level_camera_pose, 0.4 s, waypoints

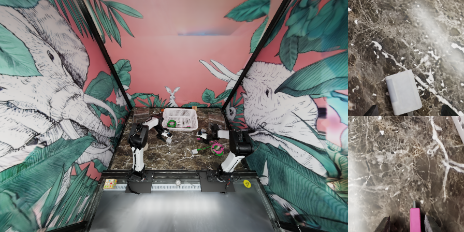R 262 883 426, -65 74 16, 24 0 97, 37. L -56 841 418, 48 83 -28, -55 4 -84, 65. Camera 900, 1 77 63, 100 -2 0
R565721356435574516524500597037 L486710354548583472445504416065

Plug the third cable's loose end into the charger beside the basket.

R565721356435574516524500597038 L486720354585546473470499405066
